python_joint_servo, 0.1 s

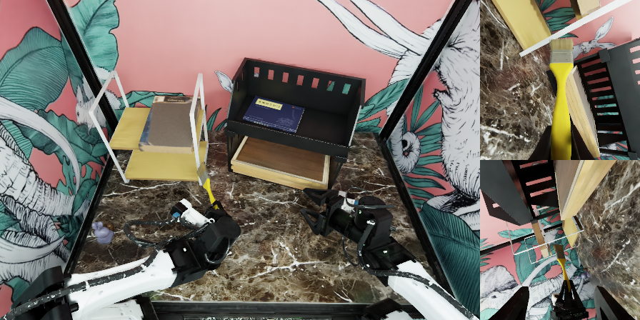R joints 19 51 28 7 -24 98, 282 -131 210, 69 67 -27, -38 2 -93, 64. L joints -57 66 36 -5 -51 -92, 276 122 185, 93 -1 -36, 32 -45 83, 17. Camera -120 52 880, 63 0 -77, 1 -100 0
right.servo_j([0.330, 0.896, 0.480, 0.119, -0.411, 1.716])
right.gripper.move(0.064)
left.servo_j([-0.999, 1.158, 0.634, -0.088, -0.897, -1.599])
left.gripper.move(0.017)

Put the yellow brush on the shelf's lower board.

right.servo_j([0.264, 0.817, 0.490, -0.096, -0.492, 1.641])
right.gripper.move(0.065)
left.servo_j([-0.901, 1.194, 0.551, -0.062, -0.951, -1.394])
left.gripper.move(0.000)
